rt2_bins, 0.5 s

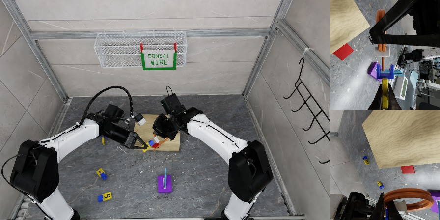R 342 -20 192, 28 54 -79, -34 -71 -61, 7. L 280 32 177, -16 -83 -53, -52 -39 76, 7. Camera -129 -58 885, 65 0 -76, -1 -100 -1

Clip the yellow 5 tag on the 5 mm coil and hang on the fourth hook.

0 128 128 128 128 128 128 255 131 124 125 128 128 132 255
